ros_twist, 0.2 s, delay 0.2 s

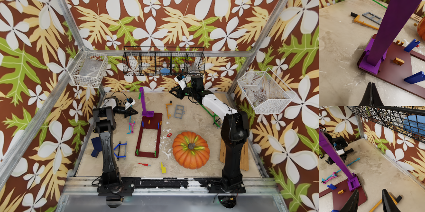R 526 -23 244, 46 80 -38, 83 -54 -14, 35. L 482 242 49, 10 -90 -43, -93 -24 27, 0. Camera -118 66 881, 63 0 -78, 0 -100 0

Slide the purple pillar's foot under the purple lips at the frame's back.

right_twist: {linear: {x: 0.000, y: 0.000, z: 0.000}, angular: {x: 0.00, y: 0.00, z: 0.00}}
right_gripper: {position: 0.036}
left_twist: {linear: {x: 0.008, y: -0.012, z: -0.019}, angular: {x: 0.05, y: -0.29, z: -0.17}}
left_gripper: {position: 0.000}
